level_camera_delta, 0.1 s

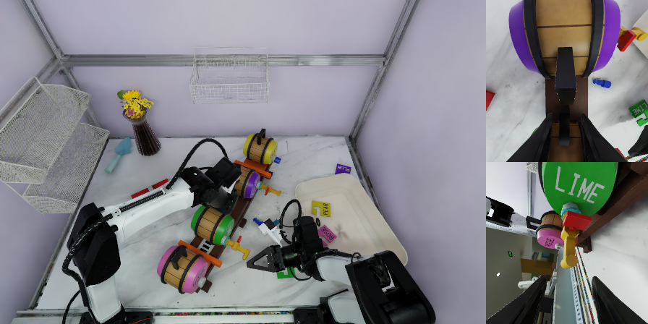R 27 782 263, -98 16 -15, 11 95 30, 61. L -56 743 445, 18 91 37, 89 1 -46, 40. Camera 884, 0 77 64, 100 0 0

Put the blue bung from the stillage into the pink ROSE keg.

R500497501500500500499 L497506502498499502501
